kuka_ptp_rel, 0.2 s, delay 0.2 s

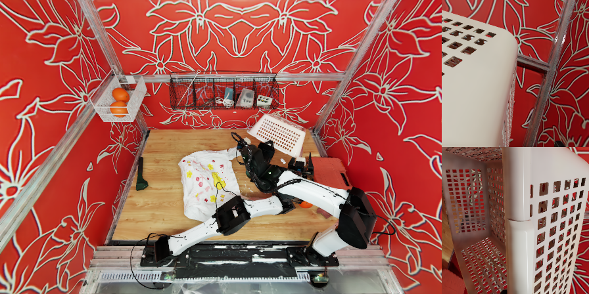R joints 48 91 68 -4 77 -60, 372 -138 299, 86 -50 -9, 4 -11 99, 10. L joints -71 163 137 64 -48 13, 337 -277 265, 88 -24 41, -37 -88 28, 50. Camera -126 68 875, 64 1 -77, 0 -100 -1

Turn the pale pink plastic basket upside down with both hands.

R: PTP_REL {A1 0.30, A2 0.26, A3 0.43, A4 -0.81, A5 0.33, A6 0.66}
R: GRIP(0.0)
L: PTP_REL {A1 -0.01, A2 -0.30, A3 -0.62, A4 0.17, A5 0.08, A6 -0.40}
L: GRIP(56.0)
